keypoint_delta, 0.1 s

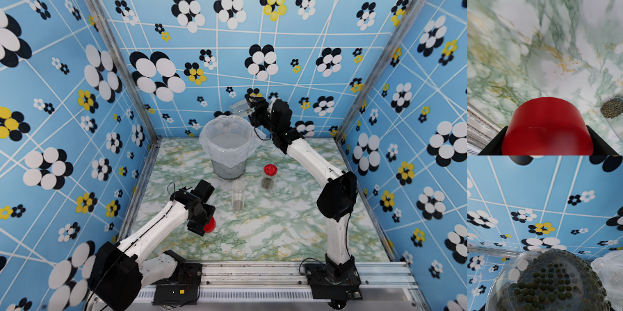R 63 492 683, -57 -1 82, 8 99 7, 67. L -115 789 287, 16 99 7, 37 -13 92, 69. Camera 881, 0 77 64, 100 0 0

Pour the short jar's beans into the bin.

R500493501497544498505457503 L502539497449513450485493523
